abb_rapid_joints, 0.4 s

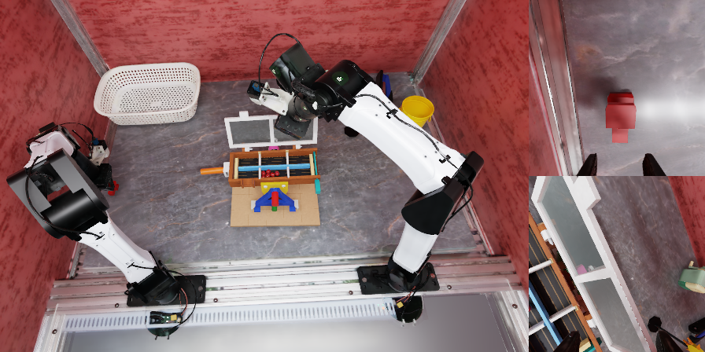R joints 43 103 116 -70 12 -27, 338 -31 277, 52 20 -83, 81 -43 40, 52. L joints 36 108 79 -58 2 37, 293 508 54, 5 0 -100, -2 -100 -1, 33. Camera -133 34 831, 49 0 -87, -5 -100 -2
T_ROB_R: MoveAbsJ [43.0,103.1,115.9,-70.5,11.5,-27.3], vmax, fine, tool0;
T_ROB_R: g_MoveTo 52.2;
T_ROB_L: MoveAbsJ [36.1,108.5,79.2,-57.9,1.9,36.8], vmax, fine, tool0;
T_ROB_L: g_MoveTo 32.8;

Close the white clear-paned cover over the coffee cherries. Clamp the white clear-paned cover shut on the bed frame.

T_ROB_R: MoveAbsJ [47.4,104.2,112.0,-63.2,17.8,-49.6], vmax, fine, tool0;
T_ROB_R: g_MoveTo 53.3;
T_ROB_L: g_MoveTo 33.2;
